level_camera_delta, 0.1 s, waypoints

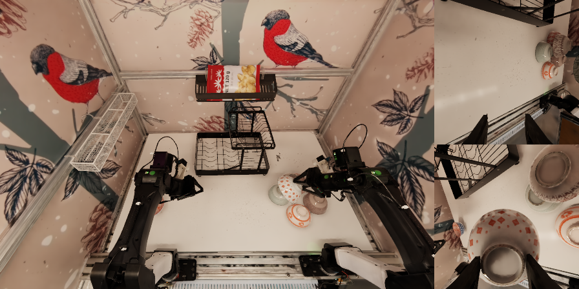R 311 631 350, -56 76 34, 72 65 -26, 46. L -91 652 335, 59 77 24, 80 -60 0, 37. Camera 855, -1 75 66, 100 2 0

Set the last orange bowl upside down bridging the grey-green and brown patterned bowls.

R548509489496498474454 L457531498495500528501
